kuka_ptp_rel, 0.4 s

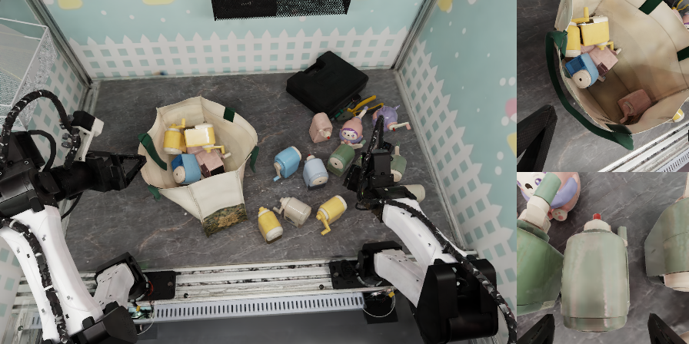R joints 2 54 22 -18 15 22, 257 -334 64, 63 -22 -75, -40 -92 -6, 72. L joints 25 51 70 -76 53 22, 205 257 303, 65 -56 -52, -38 -83 42, 94. Camera -158 1 873, 49 -3 -87, -6 -100 0

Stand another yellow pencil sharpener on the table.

R: PTP_REL {A1 3.63, A2 -7.09, A3 9.47, A4 -16.72, A5 2.40, A6 3.20}
R: GRIP(72.9)
L: GRIP(94.8)
